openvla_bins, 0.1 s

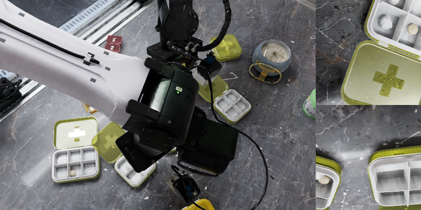R -21 81 521, -12 29 95, -79 55 -27, 11. L 41 -56 601, 8 78 62, -79 43 -44, 24. Camera 569, 0 -46 -89

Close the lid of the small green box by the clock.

137 124 129 123 136 137 0 138 125 130 118 137 120 67
